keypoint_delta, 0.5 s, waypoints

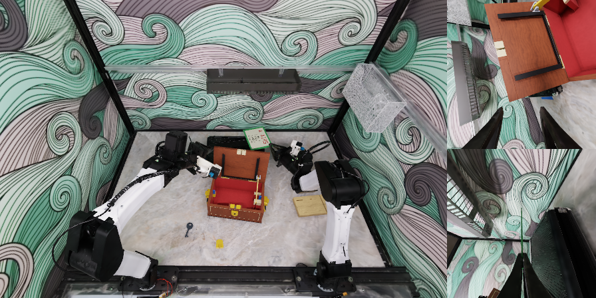R 220 739 656, -54 0 84, 4 100 2, 3. L -61 634 514, 59 54 61, -34 84 -41, 56. Camera 871, 0 76 65, 100 0 0

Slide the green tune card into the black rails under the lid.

R488445547467553472480541476 L499492498510485516501469509
